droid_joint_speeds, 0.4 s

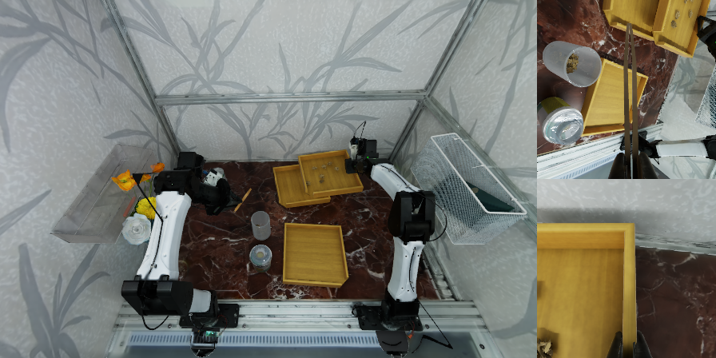R joints 3 126 106 -24 2 -6, 596 -281 131, 71 0 -71, 9 -99 9, 9. L joints 1 80 94 -82 41 -32, 272 196 303, 27 -65 -71, 29 -65 70, 8. Camera -125 69 888, 64 4 -76, 2 -100 -3

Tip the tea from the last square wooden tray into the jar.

[0.22, -0.05, 0.03, -0.03, 0.09, 0.02, 1.00, 0.00, 0.00, 0.00, 0.00, 0.00, 0.00, 1.00]
